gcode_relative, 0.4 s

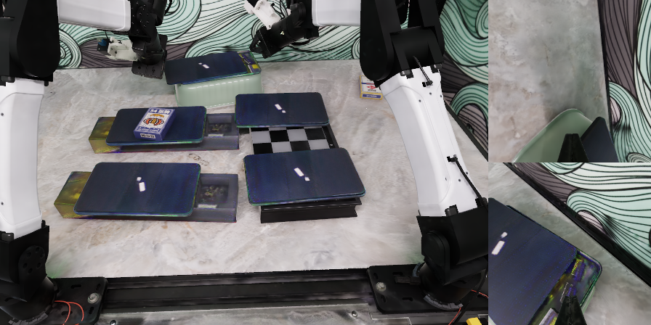R 607 -56 114, 55 61 -57, 74 -67 -1, 0. L 555 198 94, 65 14 -75, 76 -19 62, 0. Camera -218 -13 508, 71 -1 -70, -3 -100 -2

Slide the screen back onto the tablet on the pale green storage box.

T2 G91 G1 X0.4 Y1.2 Z-0.9 A-0.1 B0.4 C-0.1 S0.0
